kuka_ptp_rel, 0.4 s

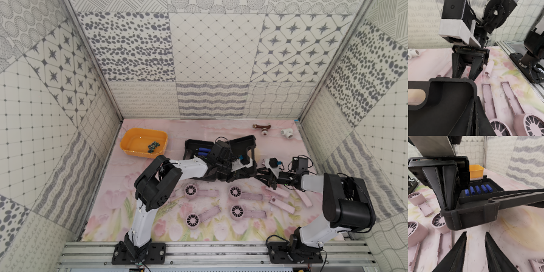R joints -10 93 33 2 -68 -54, 306 -202 90, 36 88 -32, 92 -39 -4, 29. L joints -44 119 75 6 48 29, 282 -141 120, -15 -91 -39, -99 15 3, 5. Camera -120 62 886, 64 -1 -77, -1 -100 1

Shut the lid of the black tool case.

R: PTP_REL {A1 0.87, A2 -0.26, A3 0.19, A4 0.84, A5 0.41, A6 1.67}
R: GRIP(29.7)
L: PTP_REL {A1 -0.14, A2 -0.07, A3 -0.16, A4 0.21, A5 -0.47, A6 -0.18}
L: GRIP(0.0)
